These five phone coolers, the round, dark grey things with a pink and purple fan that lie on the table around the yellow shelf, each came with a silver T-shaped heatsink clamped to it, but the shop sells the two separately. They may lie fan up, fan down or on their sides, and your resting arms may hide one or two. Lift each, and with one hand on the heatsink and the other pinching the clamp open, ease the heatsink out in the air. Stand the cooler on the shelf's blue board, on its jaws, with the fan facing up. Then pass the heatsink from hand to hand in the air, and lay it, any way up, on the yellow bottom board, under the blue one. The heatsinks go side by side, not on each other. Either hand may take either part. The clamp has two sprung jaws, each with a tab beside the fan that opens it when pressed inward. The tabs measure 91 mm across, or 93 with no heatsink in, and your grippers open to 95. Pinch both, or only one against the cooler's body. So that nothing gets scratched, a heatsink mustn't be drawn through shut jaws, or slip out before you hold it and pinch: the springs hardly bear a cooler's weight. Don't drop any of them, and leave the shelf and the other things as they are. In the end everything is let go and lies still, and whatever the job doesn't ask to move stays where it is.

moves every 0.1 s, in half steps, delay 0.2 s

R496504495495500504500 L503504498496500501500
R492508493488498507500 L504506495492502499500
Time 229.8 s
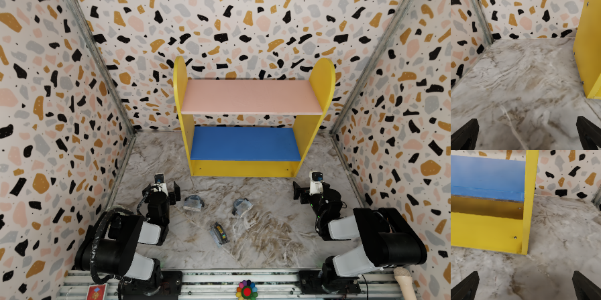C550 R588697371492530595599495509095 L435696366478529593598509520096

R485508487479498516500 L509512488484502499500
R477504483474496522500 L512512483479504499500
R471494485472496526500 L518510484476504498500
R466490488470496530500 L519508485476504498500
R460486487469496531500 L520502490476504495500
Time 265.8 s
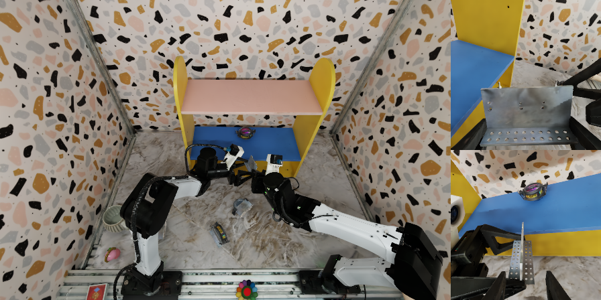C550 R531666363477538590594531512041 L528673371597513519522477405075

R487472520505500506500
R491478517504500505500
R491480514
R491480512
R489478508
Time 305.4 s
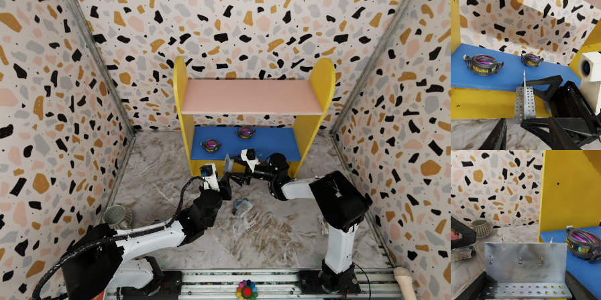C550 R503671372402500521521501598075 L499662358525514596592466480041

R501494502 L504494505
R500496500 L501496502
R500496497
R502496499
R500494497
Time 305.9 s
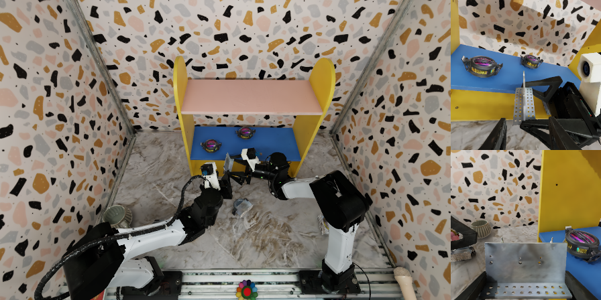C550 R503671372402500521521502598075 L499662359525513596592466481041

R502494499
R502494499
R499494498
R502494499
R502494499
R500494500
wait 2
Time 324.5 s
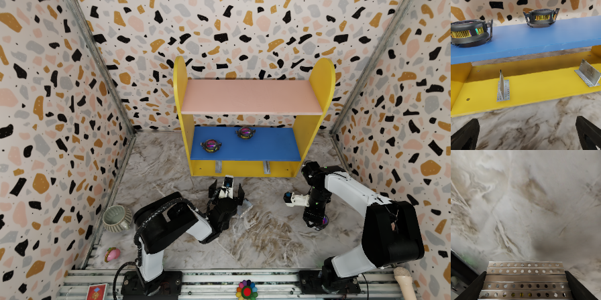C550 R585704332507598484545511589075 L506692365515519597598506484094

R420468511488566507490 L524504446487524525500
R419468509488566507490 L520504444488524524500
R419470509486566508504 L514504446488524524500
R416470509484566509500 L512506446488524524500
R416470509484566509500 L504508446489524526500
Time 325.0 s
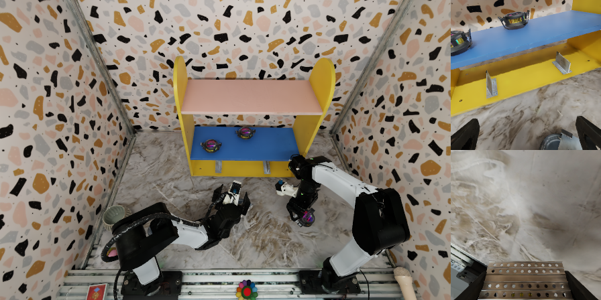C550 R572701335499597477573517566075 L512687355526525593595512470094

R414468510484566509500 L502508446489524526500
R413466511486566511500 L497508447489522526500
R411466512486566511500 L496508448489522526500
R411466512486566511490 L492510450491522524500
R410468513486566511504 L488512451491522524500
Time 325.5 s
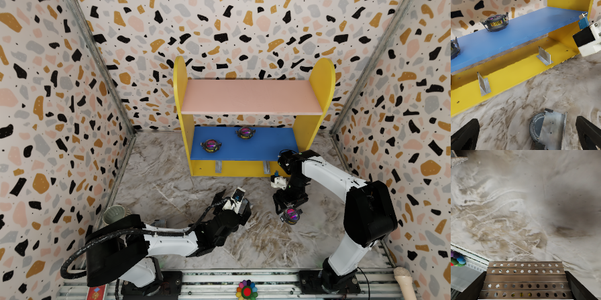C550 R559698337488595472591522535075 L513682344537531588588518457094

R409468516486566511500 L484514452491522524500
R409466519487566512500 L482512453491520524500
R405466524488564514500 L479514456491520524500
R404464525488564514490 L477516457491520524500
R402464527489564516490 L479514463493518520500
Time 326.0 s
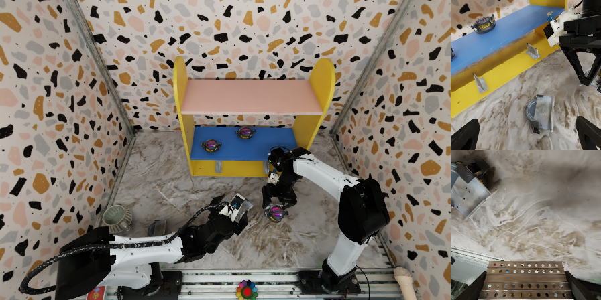C550 R547695338477593471597524498075 L511678335545536582581522446094

R401464528489564516504 L485510467495518516500
R403464528491562517500 L497514482497514512500
R408462527491558517500 L505520496498510511500
R422464527495546516500 L508522504498506511500
R428464525495538516500 L510524507497504510500
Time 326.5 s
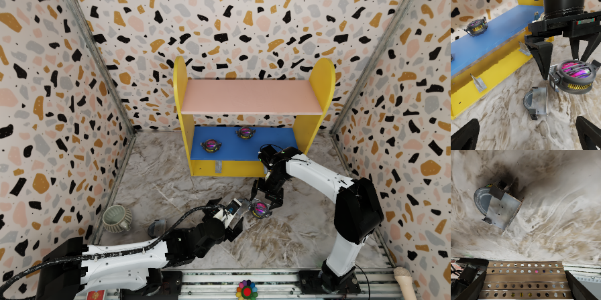C550 R534693340467591475590523463075 L508676330551539577575524438094

R434466522498532517490 L510522513498502507500
R437468523501526517504 L509520516499502506500
R440468520501522517500 L509514516
R445466520501518517500 L511508514
R446466518502516516490 L511510514
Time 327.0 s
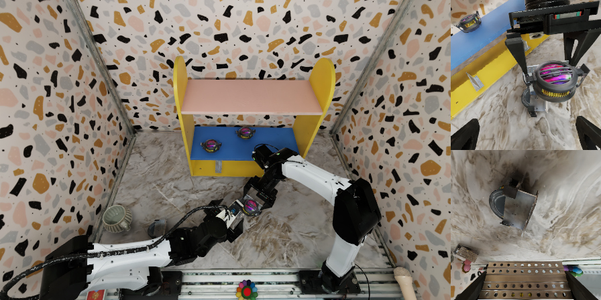C550 R527692341462590479580521444075 L509679330551542575572527436094

R445466520503516518490 L510510513500500503500
R446466518503514518504 L508510514
R452466519505510516500 L508508511
R459468519505506516500 L508504511
R462468519505504516500 L508502511
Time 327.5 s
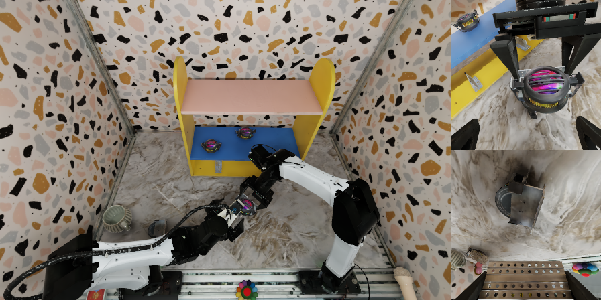C550 R523691341460590481574520436075 L509680331550543575572527436094

R463470518505502516490 L507500510
R463468518508500517504 L507500510
R465468517508500517500 L508498507
R468472514507500515500 L506496505
R479482509503500510500 L505492504
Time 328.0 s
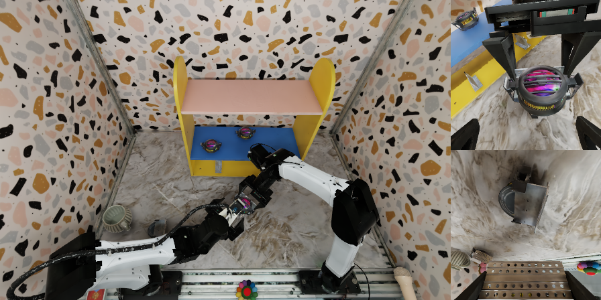C550 R521690342458589482572521434075 L509681332550543575572528436094

R490490503502500506490 L504492502
R496496501 L504492502
R500500500500498500504 L503494500
L503494500
L503494500
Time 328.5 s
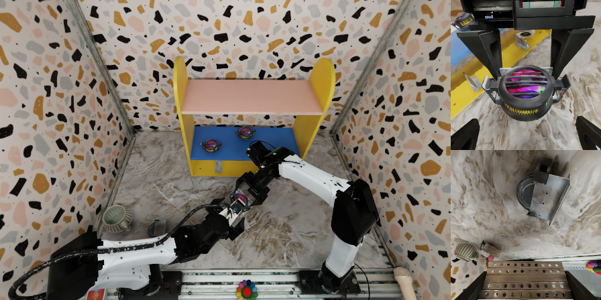C550 R518687344453587484571526435075 L510681332550543575572528436094

L501496502
hold
hold
hold
hold
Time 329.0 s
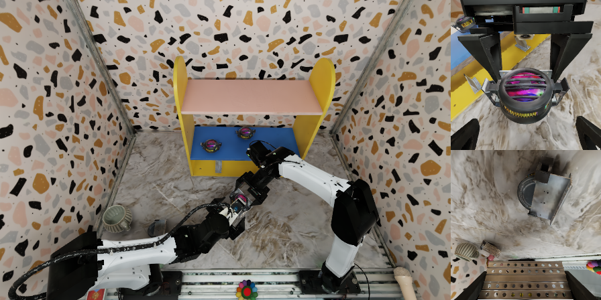C550 R518687344453587484571527435075 L510681332550542575572528436094

L505504504
L510506507500502500500
L515506513502504499500
L519502518502504496500
L521498521504504495500
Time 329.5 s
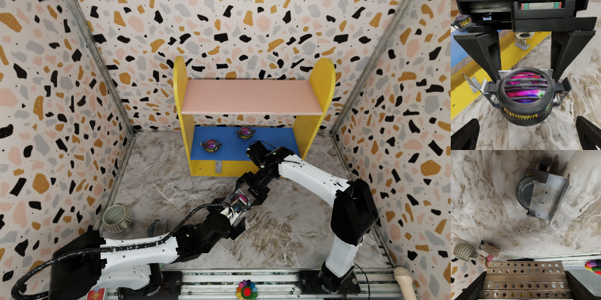C550 R518687344453587483572526435075 L511682333550543575572528436094

L524496522505504494500
L524490522505504494500
R501500502500502500490 L525486519504504495500
R500500500500502500504 L521484514503504498500
L518486511500502500500
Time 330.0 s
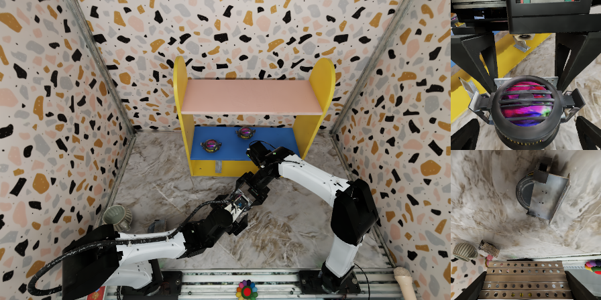C550 R518687344453587483572526435075 L514684337551543575571528436094

L515490506498502504500
R501500502500502500490 L512496506496502505500
L504496505498500504500
R500500500500502500504 L498498504500498503500
L496504501
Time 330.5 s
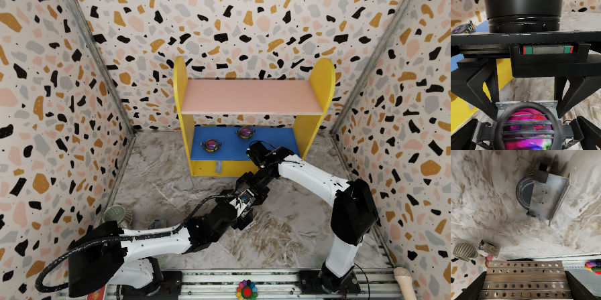C550 R518687344453587483572526435075 L518679340553540575571527435094

L494504499
L494504499
L494504499
L494506499
L494506499
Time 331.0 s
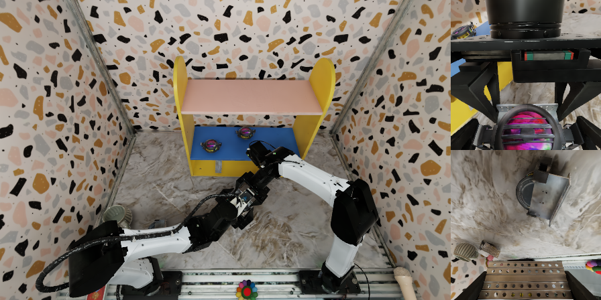C550 R518687344453587484571526435075 L518679340553540575572527436094

L494504499
L494504499
hold
hold
hold
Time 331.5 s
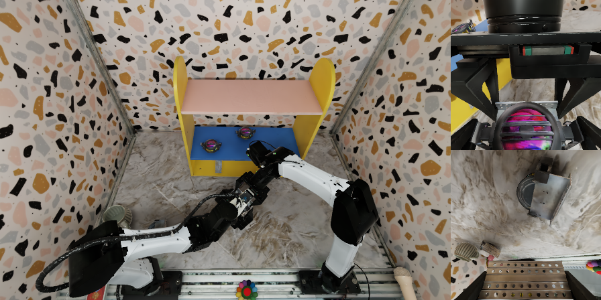C550 R518687344453587484571526435075 L518679340552541575571528436094

L500498500500500500485
R502500499500498500490 L500496500500500500485
R502500499500498500504 L502498499500500500490
L502498499500500500494
L502498499500500500494
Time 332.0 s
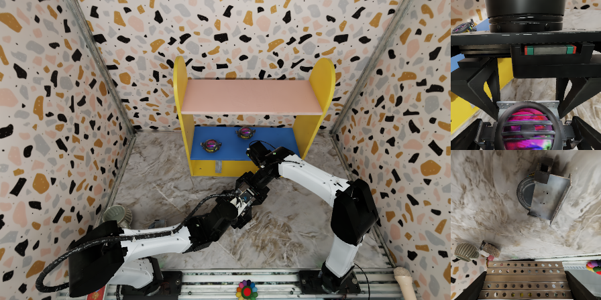C550 R518687344453587484571526435075 L517679341551541575572528436086

L502498499500500500494
R502500499500500500490 L500498500500500500504
hold
R502500499500500500504
hold
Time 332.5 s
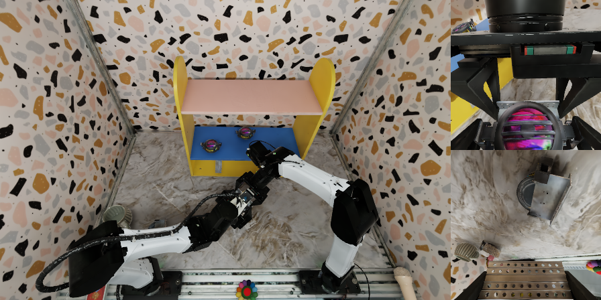C550 R518687344453587484571526435075 L517679341551542575571528436086

L496498495
R502500499500500500490 L494498492
R502498499500500500504 L488494484
L483494481
L479494473
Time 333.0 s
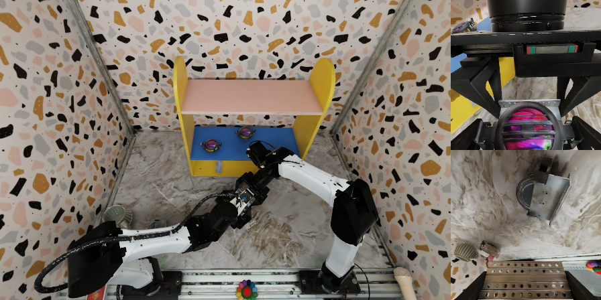C550 R518687344453587484571526435075 L517679340550542575571529436086

R502498499500500500490 L474498469
R502502499502500499504 L468496464
L463492458
L450486470498488497500
L439482486496478495500
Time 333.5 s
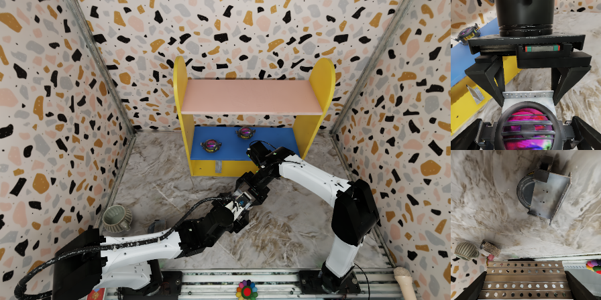C550 R518687343453587484571526435075 L514674335552540575571529436086

R505502506500502503490 L441482522494466489500
R510506507499506506490 L450478550495458484500
R509506508499506506504 L471482547496466485500
R517508512495512514500 L484472565500466480500
R523506520494516522500 L496472574503466478500
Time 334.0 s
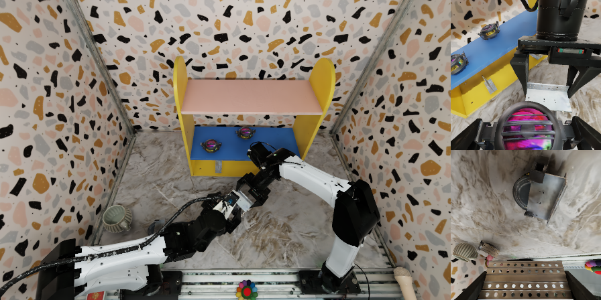C550 R519688343453587483571526434075 L505668335544538582580525446086

R526508521493518523500 L501474577503466478500
R529506521491520524500 L510470583506466475500
R526504521491520524500 L519466588507468472500
R532504519488522527500 L524468597508466471500
R519500515491516522500 L519474571507476477500
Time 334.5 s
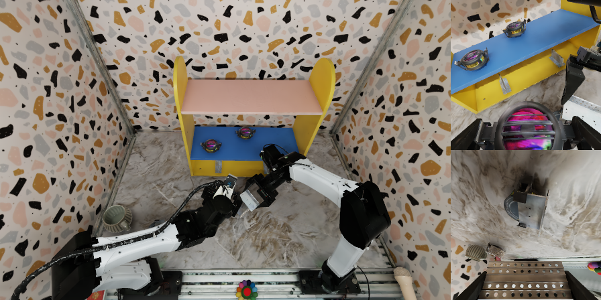C550 R527691345445582485561528426075 L504667348528537589591519463086

R518498514491516522500 L521480567509478478500
R521496514491518522500 L525482572509478478500
R531498514488520524500 L533484590509474478500
R525496513490518520490 L525488572508478481500
R524496515490518520490 L525490569507480482500
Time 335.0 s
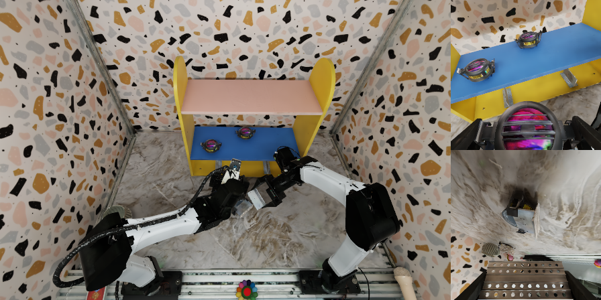C550 R534693347436576488549529418075 L509665362517534593596513477086

R524494512489518521504 L527492572507478482500
R531494511485520524500 L535494589507476482500
R526494511487516520500 L524502567506480485500
R526490511489516521500 L524506565506484488500
R527490509487518522500 L528504567506484488500
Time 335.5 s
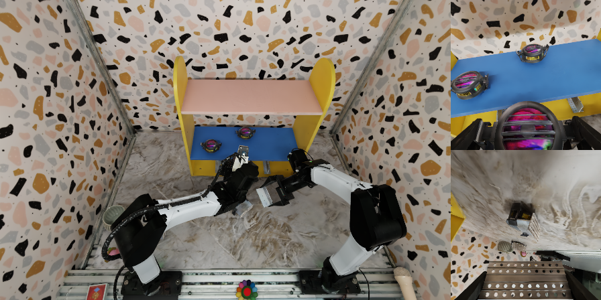C550 R542694350428569493535528411075 L516665376508531595599508489086

R537490509484522525490 L540502583508484487500
R526490508487516520504 L524508562504488489500
R526486508487518522500 L516516563504492492500
R530484507485520524500 L510518573502494493500
R535484506484520525490 L513516580504494495500
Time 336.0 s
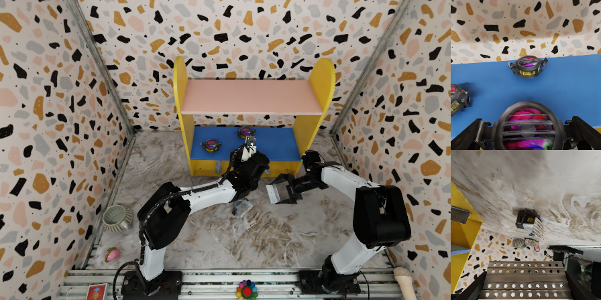C550 R550694353422563499521525406075 L523666388503529596600503496086

R550478512481526527490 L510524586504496495500
R547476509480526530504 L507528578
R538480507481522527500 L508526564
R532480506482518526500 L507524545502504496500
R525482506484514525500 L506522528504504495500
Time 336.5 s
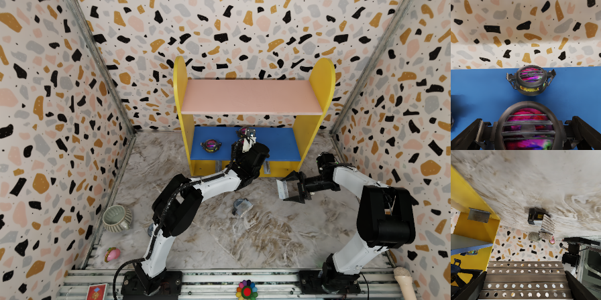C550 R560691356417554509503521402075 L523669402498528596600502501086

R523482507485514524500 L510520520504506495500
R521484511486512521500 L509520518504504495500
R517484512489510518500 L506522518502504496500
R510488513492508516500 L503520518
R508488514492506516500 L503520518
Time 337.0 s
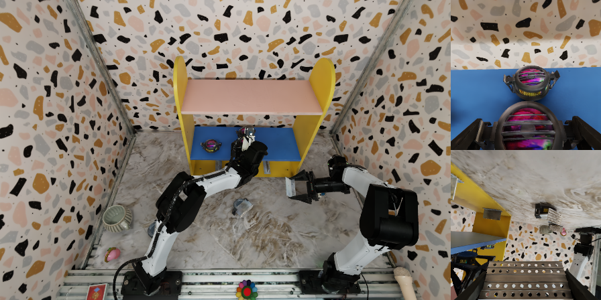C550 R566689357414548515491515402075 L523671405499528596600501501086

R508486514492506516500 L504520515
R512486516492508516500 L505522514
R514486515492508516500 L504524512
R511486514494508515500 L504524512
R504488512495504514500 L503524510
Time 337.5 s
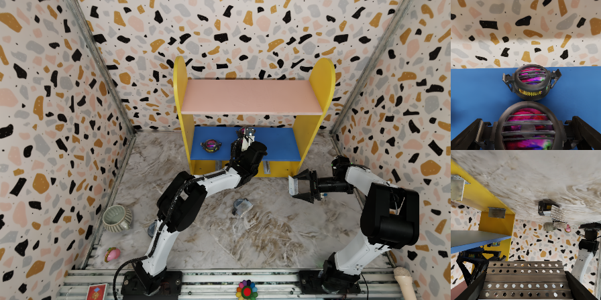C550 R569688357413546518487513402075 L523673406499528596600501501086

R501490512494504512500 L501524512
R498492511494502512500 L500524510
R500492510494502512490 L502524509
R500492510494502512504 L502524509
R498492511496502511500 L500524507
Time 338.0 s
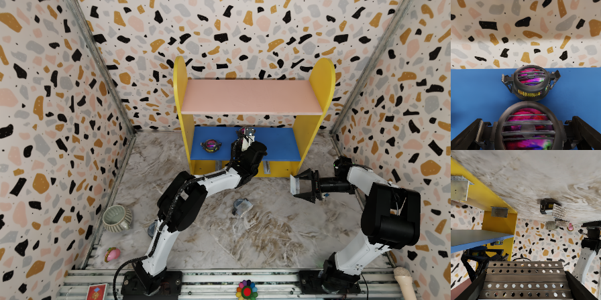C550 R570687358413545519485513402075 L524672406499527596600500501086

R499494508497502510500 L500520503
R498496504498502507500 L498512501
R500496503498502504490
R501498502498500501504
hold
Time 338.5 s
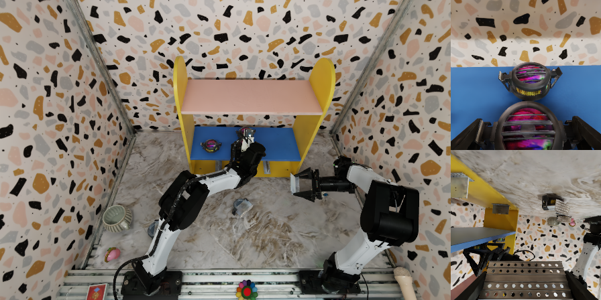C550 R570686359411542519484511402075 L524675408501527596600499500086

hold
hold
hold
hold
hold
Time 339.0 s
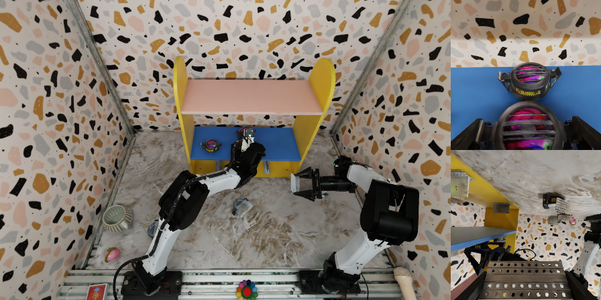C550 R570686359411541519484510402075 L524675408501527596600499499086

R500502500500500500490
hold
R500502500500500500504
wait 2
L499502498498500501514
L499502498498500501510
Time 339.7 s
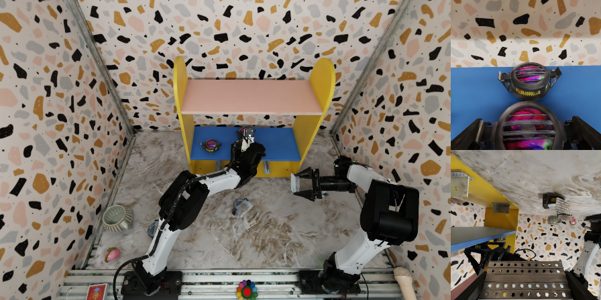C550 R570686359411541519484510402075 L524675408501527596600499499086

L499502498498500501507
hold
hold
R500502500500500500490
R500502500500500500504 L500498497
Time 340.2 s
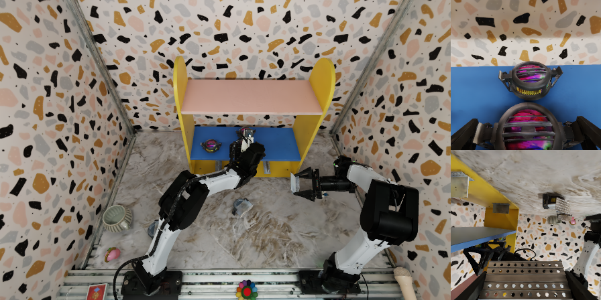C550 R570686359411541519484509402075 L524675408501527596600500499094

L500496497
L501486492
R499500498502500499490 L500476487
L502462473
R499500498500500500504 L503448458
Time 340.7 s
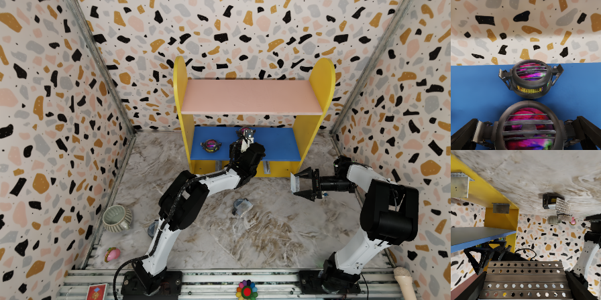C550 R570686359411541519484510402075 L523676407500528596600501499094

L500436434
R499500496 L503424415507498492500
L503428422508498491500
L512440420511496479500
L518456421513494470500
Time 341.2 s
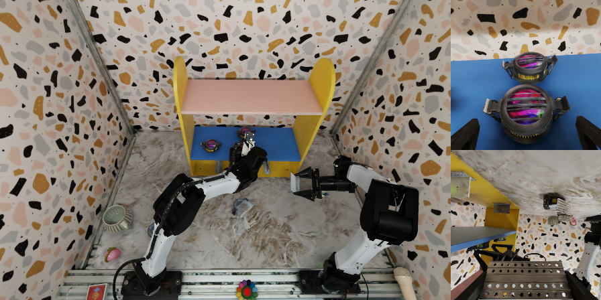C550 R570686360411541519484510402075 L524673399501530595600503498094

L517464429513494468500
L529464430517496459460
L536460432519496453460
L534458436520496450464
L539460433520498450484
